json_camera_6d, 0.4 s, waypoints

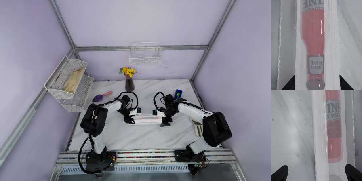R 196 231 868, -39 64 66, 0 -72 69, 92. L -17 239 905, 54 65 53, 2 62 -78, 59. Camera 888, -1 -65 -76
{"right": {"position": [0.196, 0.231, 0.868], "rotation": [-0.920, -0.275, -0.280, 0.004, -0.720, 0.694], "gripper": 0.092}, "left": {"position": [-0.017, 0.239, 0.905], "rotation": [0.843, -0.428, -0.325, 0.015, 0.623, -0.782], "gripper": 0.059}}

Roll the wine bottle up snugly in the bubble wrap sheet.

{"right": {"position": [0.176, 0.219, 0.844], "rotation": [-0.863, -0.181, -0.472, -0.004, -0.931, 0.364], "gripper": 0.093}, "left": {"position": [-0.020, 0.252, 0.883], "rotation": [0.842, -0.523, -0.136, -0.007, 0.241, -0.970], "gripper": 0.044}}
